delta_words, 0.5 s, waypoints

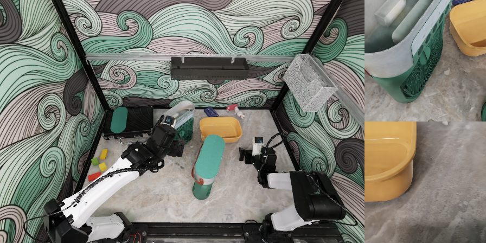R 366 817 500, -2 45 89, 100 1 2, 93. L -43 621 425, 23 63 74, 95 0 -30, 93. Camera 884, 1 76 65, 100 -1 0

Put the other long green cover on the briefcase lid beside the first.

R right 0 L right 137 up 32 near 78 tipaway 2 cw 3 open 1
